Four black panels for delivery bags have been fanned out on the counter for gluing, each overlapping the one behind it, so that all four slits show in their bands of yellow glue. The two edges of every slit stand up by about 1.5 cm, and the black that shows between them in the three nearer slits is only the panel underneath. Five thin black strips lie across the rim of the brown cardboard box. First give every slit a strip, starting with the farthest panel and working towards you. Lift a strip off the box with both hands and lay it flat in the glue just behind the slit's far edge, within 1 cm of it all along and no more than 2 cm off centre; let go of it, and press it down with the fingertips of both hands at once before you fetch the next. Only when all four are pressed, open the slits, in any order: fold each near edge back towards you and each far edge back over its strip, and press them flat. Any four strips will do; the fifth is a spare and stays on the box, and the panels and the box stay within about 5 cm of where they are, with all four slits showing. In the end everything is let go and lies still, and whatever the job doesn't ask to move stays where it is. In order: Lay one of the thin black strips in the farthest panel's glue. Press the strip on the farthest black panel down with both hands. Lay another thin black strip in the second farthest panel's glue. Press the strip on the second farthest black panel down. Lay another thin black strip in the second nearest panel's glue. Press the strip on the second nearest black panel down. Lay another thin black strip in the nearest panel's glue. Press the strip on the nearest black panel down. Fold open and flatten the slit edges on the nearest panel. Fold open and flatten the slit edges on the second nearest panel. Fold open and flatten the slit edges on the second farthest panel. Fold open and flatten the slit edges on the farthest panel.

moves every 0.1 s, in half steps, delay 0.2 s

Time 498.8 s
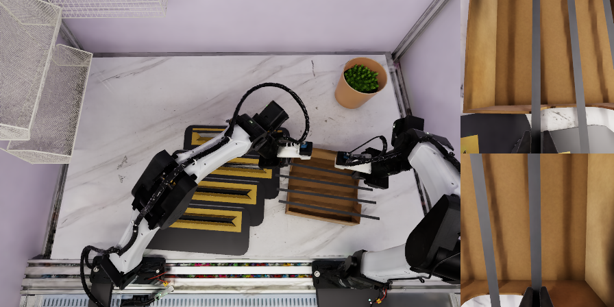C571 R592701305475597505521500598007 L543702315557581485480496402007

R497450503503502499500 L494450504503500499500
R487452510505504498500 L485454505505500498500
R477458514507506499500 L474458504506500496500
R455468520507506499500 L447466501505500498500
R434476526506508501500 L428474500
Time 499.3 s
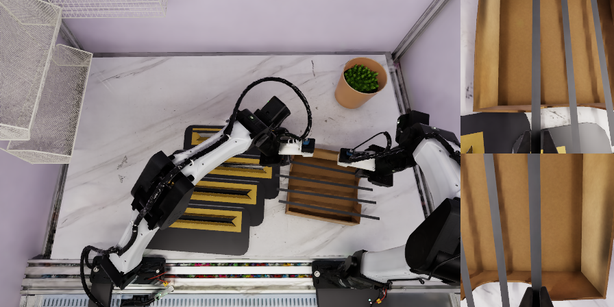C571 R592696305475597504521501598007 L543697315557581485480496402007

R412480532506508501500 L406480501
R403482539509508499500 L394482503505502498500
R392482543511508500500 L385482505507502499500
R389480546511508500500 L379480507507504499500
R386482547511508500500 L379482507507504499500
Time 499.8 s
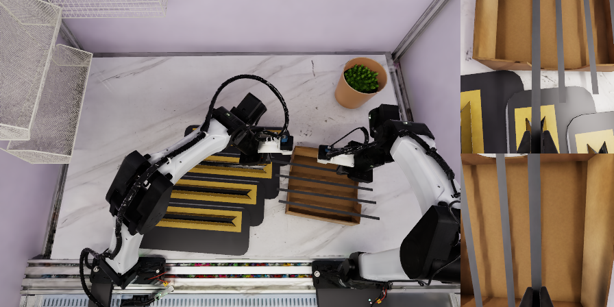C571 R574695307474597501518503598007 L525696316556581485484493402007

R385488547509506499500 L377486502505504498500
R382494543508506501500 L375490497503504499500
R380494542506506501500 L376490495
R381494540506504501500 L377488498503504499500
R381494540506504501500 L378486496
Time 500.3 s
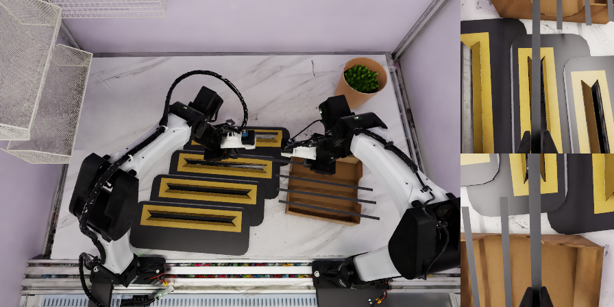C571 R550693312475597502515502599007 L501695319557581488486495401007

R382498537506504501500 L382488497505504498500
R383500535506502501500 L383490498505504498500
R393508533507502503500 L394500503508502497500
R401516529507502503500 L406506506508502497500
R423526524506502502500 L427518504508502497500
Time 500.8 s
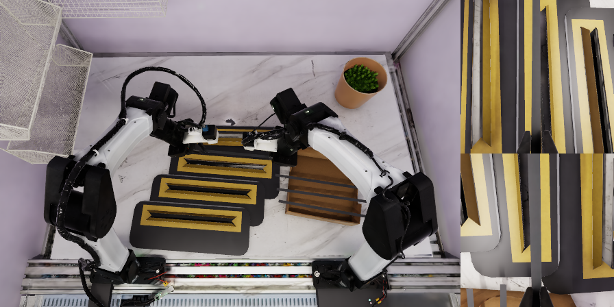C571 R526694318474597503511500599007 L477695323557582491490496401007

R437530521506500502500 L443526506508500497500
R460536513 L462536501506500496500
R475540507 L477542499503502497500
R488536503501502498500 L488538497
R494532499 L493532495499502497500
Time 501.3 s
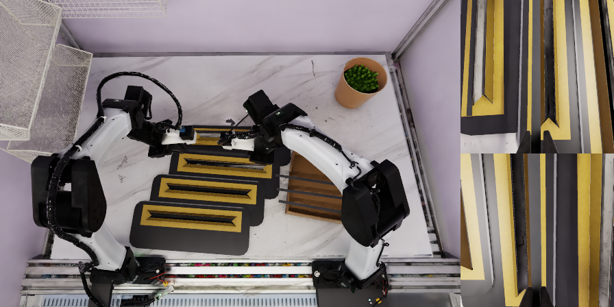C571 R515699319473596503509499600007 L466700324558581494492498400007

R496524500 L493522495
R496518500 L493516495
R496514500 L492512494
R496514500 L492512492
R496512500 L492510492
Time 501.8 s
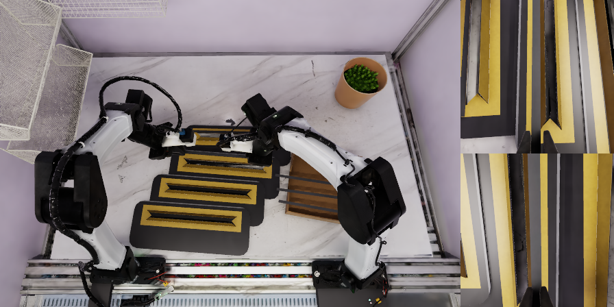C571 R515702319473596503510500600007 L466702324558581494492498400007

R496512500 L492510492
R497508501 L493508495
R501506503 L497504497
R503502503 L500502496
R503500503 L502500496
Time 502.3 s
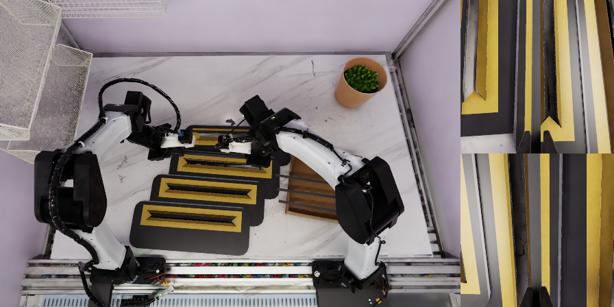C571 R514703319473596503510500600007 L465704324558581494491498400007

R504500502 L502500496
R503500503 L502498496
R504500502 L502498496
L502498496
L502498496
L502498496
L502498496
L502498496
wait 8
R499500502 L502498501
R500498504 L501498503
R497502512 L502502510502498501500
R494504519 L504504517
R493512521504498502500 L503514519504498500500
R492520523 L504522521506498501500
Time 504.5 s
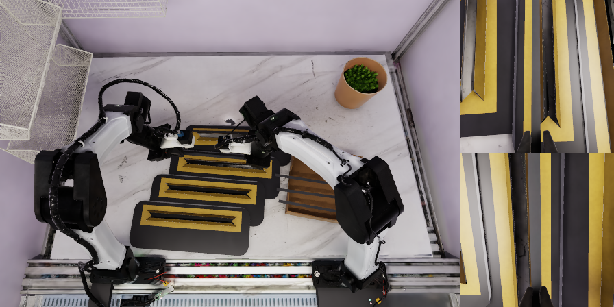C571 R514704319474596502510501600007 L465704323558581493491498400007

R491526520506500502500 L505530519507498499500
R493534517 L505536515504498500500
R497534512 L502536510
R495528511503500503500 L503530508502500501500
R495516511 L503518508
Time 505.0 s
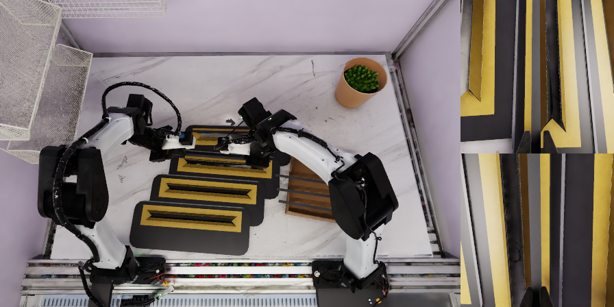C571 R514709319475597502509501600007 L465709324559581493492497400007

R495508511 L502512510
R495506511 L501508509
R495504511 L501508509
R495504511 L501508509
R495504511 L501506507
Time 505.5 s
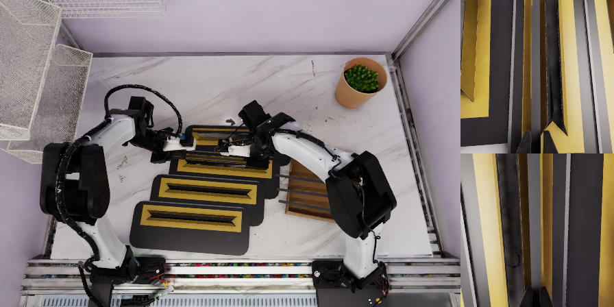C571 R515710319475597502509501600007 L465711324559581493492497400007

R496504509 L499506506
R497502507 L500504504
R495500507 L498502504
R496498505
R497498503
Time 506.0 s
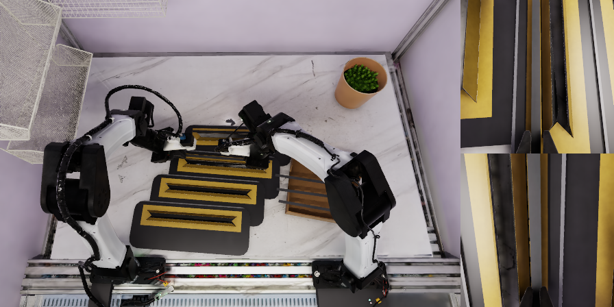C571 R515711320475597503509499600007 L465711325559581494492499400007

R497498501
R496496500
R496498500
R496498500
R497498501
R497496501
R497496501
R497496501
R497496501
R497496501
R497496501
R497496501
R497496501
R497496501
hold
R497498501
R497498501500500500514 L498500499497498501514
R497498501500500500505
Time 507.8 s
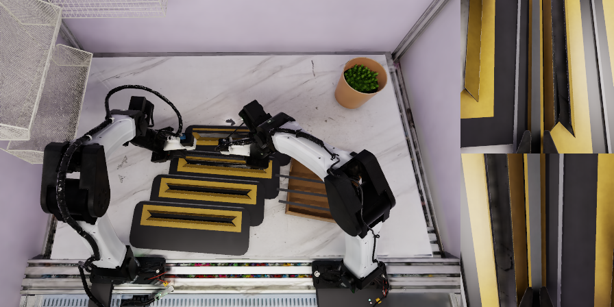C571 R515711320475597503509500600007 L465711325559581494492499400007

hold
R505504493497498497495 L499500506503500499494
R508506491 L501500507504500500495
R508506491 L501500507504500500494
R508506492 L501500507
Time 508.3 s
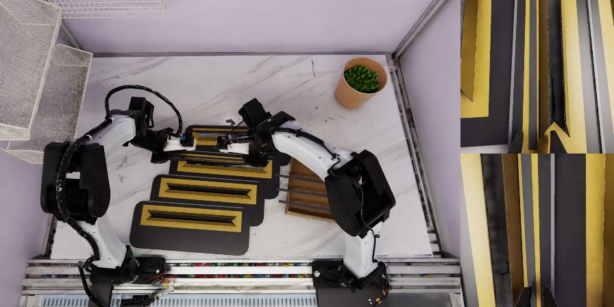C571 R513710322472596504510499600011 L465711324559581493492497400015

R507506494 L499500506
R504504495 L499500506
R503502497
hold
hold
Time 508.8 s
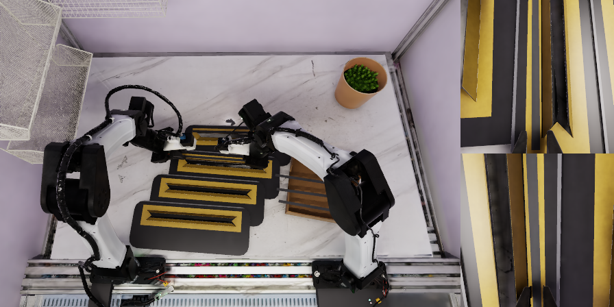C571 R514711321474596502510500600011 L465712325559581494492498400012

hold
hold
hold
R502500501501500498489 L500500500500500500488
R502500501501500498489 L501500498500500500488
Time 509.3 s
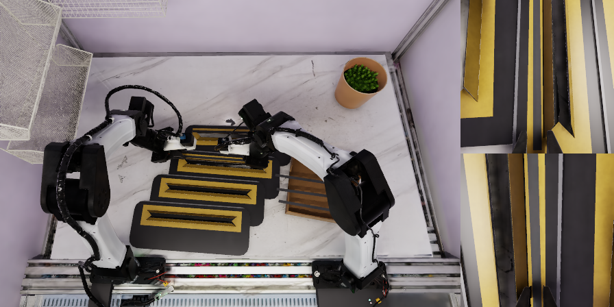C571 R514711321474596502509500600011 L465712325559581494492499400012

hold
hold
hold
hold
R500500500 L503498503
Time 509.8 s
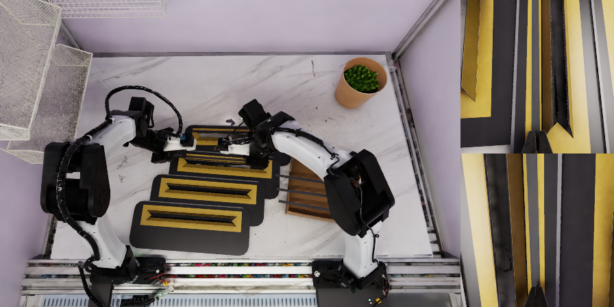C571 R514711321474597503509500600000 L465712325559581494492498400000

R503502499 L505498504
R507504499 L508498501
R512504498 L511498500
R512504498 L510500498
R509504499 L508500497
R506502501 L505500498
R505502498 L504498500
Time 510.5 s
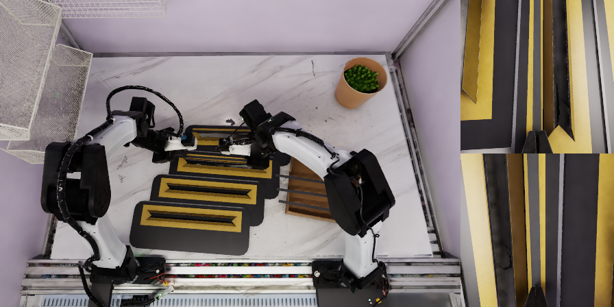C571 R515712321475597502509500600000 L466712325559581494493498400000

R504502500 L506498501
L506498501
R502502501 L504500500
R502504501 L504502500
R503508499 L503506499
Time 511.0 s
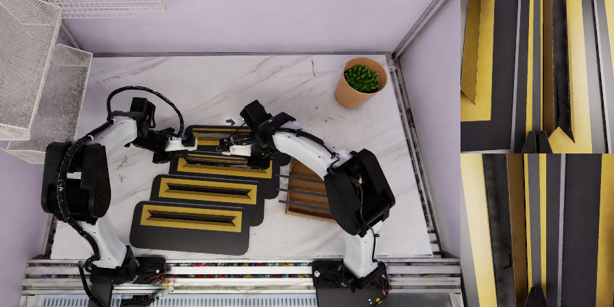C571 R515712320475597502509500600000 L466712325559581494493498400000

R503510497 L502508496498502499500
R508524492496502498500 L499516491496502500500
R513536486493502495500 L500524485491502501500
R514542482490502493500 L499530482490500502500
R516548478489502491500 L499534478488500502500
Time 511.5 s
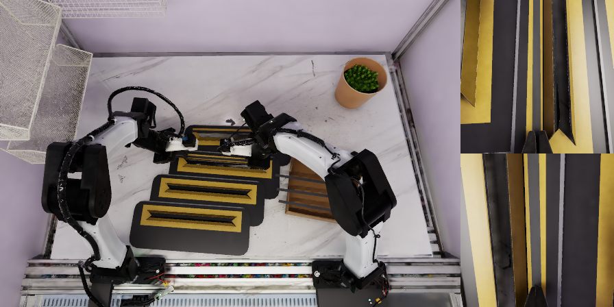C571 R516712320474596503509500600000 L466713325559581495493499400000

R516548478489502491500 L499532478488500502500
R518548479489502491500 L499532478488502502500
R518548479489502491500 L499532478488502502500
R516548478489500491500 L499532478488502503500
R516548478489500489500 L498532480488502503500
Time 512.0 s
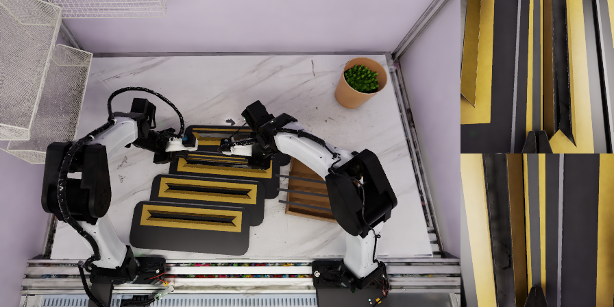C571 R516712320473596502509500600000 L466713325559580495493499400000

R516548478489500489500 L498532480488502503500
R518548479489500489500 L499532478488502503500
R518548479489500489500 L498532480488502503500
R518548479489500489500 L498532480488502503500
R516548478489500489500 L498532480488502503500
R513536484493500491500 L498524484490502502500
R509524489495500491500 L498514490494502504500
R506506496498500495500 L499498497497502503500
R502488501502500496500 L498484504501502503500
R504472495500500496500 L498466495497502503500
R509458489496500494500 L498450488494502504500
R508424491498500495500 L498414490495502502500
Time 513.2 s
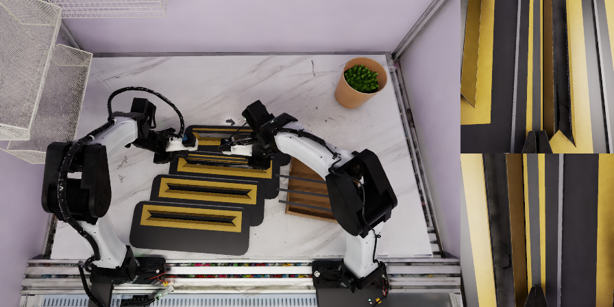C571 R516712320473596502509500600000 L466712324559580494493498400000

R503392493 L500384496
R502372501506498502500 L505372509504498500500
R501368503510498507500 L511376515508496501500
R534402486507496505500 L538410508506494502500
R565434471504496502500 L564438503506494502500
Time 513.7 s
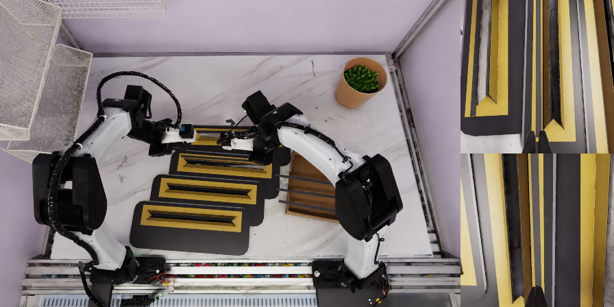C571 R516697321474596503509499600000 L467694327559581497493501400000

R605462451 L601466482500494504500
R631478438496498498500 L624476479500496504500
R641482434496496500522 L641482475502496505522
R640482438497494501522 L644486472500494504522
R635484438498492504515 L645486477502492505516
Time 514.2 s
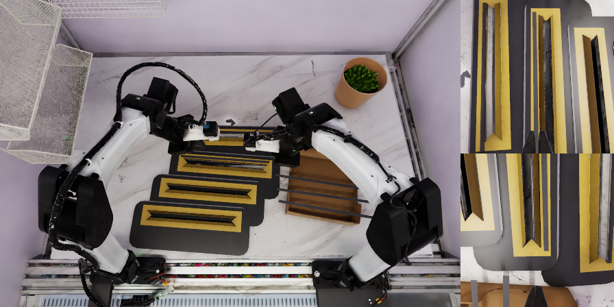C571 R538690313476597504511499599007 L488688321556583494489500401006

R632486435498490504500 L647484482502492505500
R632486439498490504500 L651490488502492505500
R632488441498488504500 L651498486500494504500
R623494450501492503500 L642506484501496503500
R616500456503494503500 L635508484504498502500
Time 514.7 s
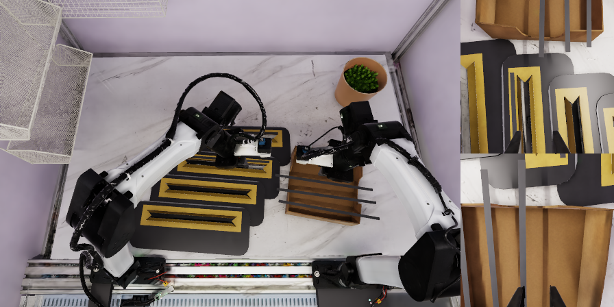C571 R570689304476597505516499599022 L519687310552585490485497401021

R584510466503496503500 L602514491
R557516474503496503500 L577520498505498498500
R521516481500494504500 L540524508503496499500
R501512487500494504500 L523520518
R494506493500496504500 L514510523505496498500
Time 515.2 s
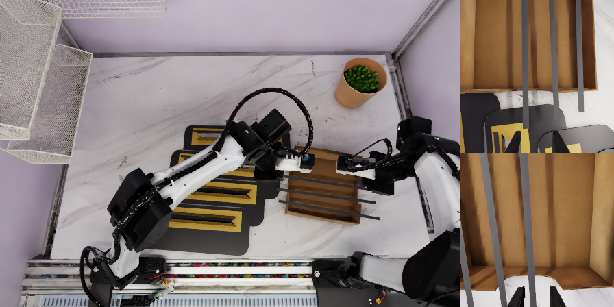C571 R589692298477597506519499598022 L538691302549586487482496402021

R493502495 L513504521506496496500
R493498497 L511504520505496498500
R493498497 L508504521
R491498496 L507504520
R492498494 L507504518
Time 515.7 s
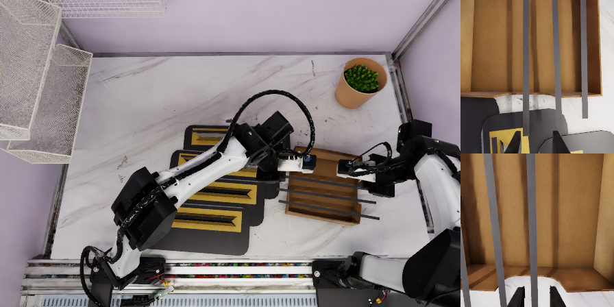C571 R590693297477597506517498598022 L539692303549586488483496402021

R492498494 L509504515
R493498495 L508500512
R495498496 L507496509
R497498497 L504492506
R497498497 L502494505
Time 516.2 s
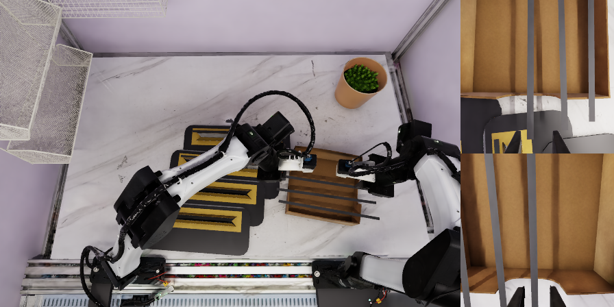C571 R589693297475597506517498598022 L539693304549586489484497401021

R499498497
hold
hold
L496502498
L496502498
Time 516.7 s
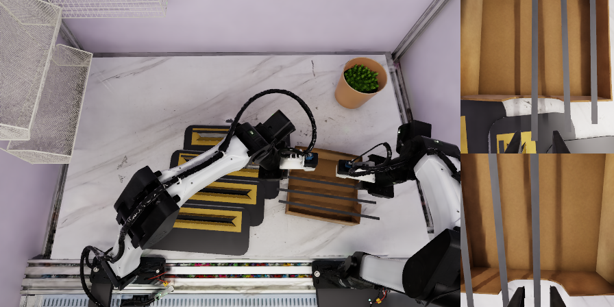C571 R589693297474597505517499598022 L540692305550586490484498401021

L496502498
L496502498
L496502498
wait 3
L499502497
L498502499
L498502499
L498502499
hold
R503502503 L502504501
R507504505503498499500 L506504502501500498500
R512514507 L511514505
R518524510505500498500 L515524506502500494500
R516538509 L515540506
R510550502 L510550502
R505550498497500501500 L509550499500500500500
R503548497 L507544499
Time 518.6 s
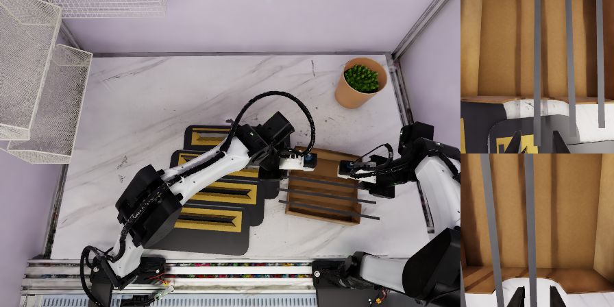C571 R590696297475597508518496598022 L540697306551586491484499401021

R503536499496500500500 L506530501
R501528498 L505520498500500500500
R502520501 L507512499
R501520498 L508508501
R502518496 L508504501
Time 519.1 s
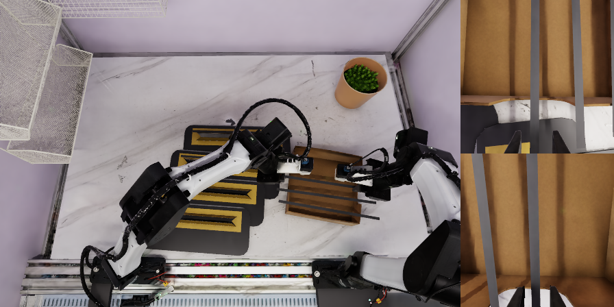C571 R590700297475597507518497598022 L540703305549586490484497401021

R502518496 L508502501
R500518496495500502495 L508502501502500496495
R500518496495500502495 L508500501502500496495
R500514496496500500494 L506500501501500498494
R501508498498500499494 L503502497500502500494
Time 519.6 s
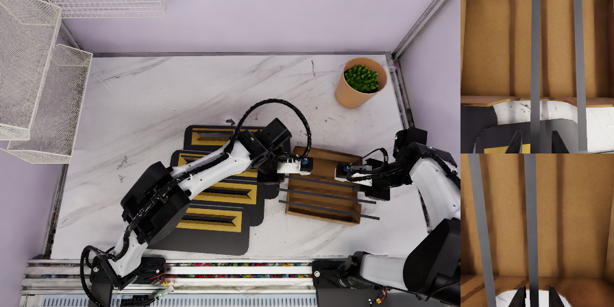C571 R590701297475597506518498598018 L540703306550586490484498401018

R502502501500500500494 L501502498500500500494
R503502499500500500495 L501500498500500500495
R501500498500500500495 L500498500500500500495
R501500498500500500495 L498498499500500500495
R501500498500500500495 L498498499500500500495
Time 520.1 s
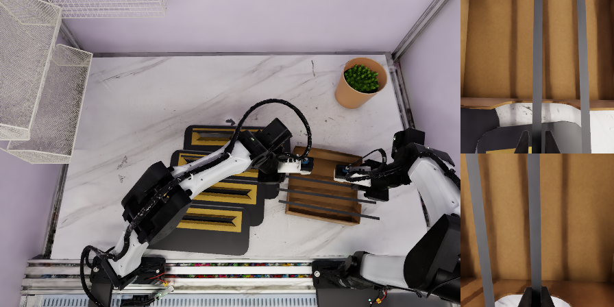C571 R590702297474597506518499598007 L541703306550586490485498401007

R501500498500500500495 L499498497500500500495
R501500498500500500495 L499498497500500500495
R501500498500500500507 L498498499500500500507
hold
hold
hold
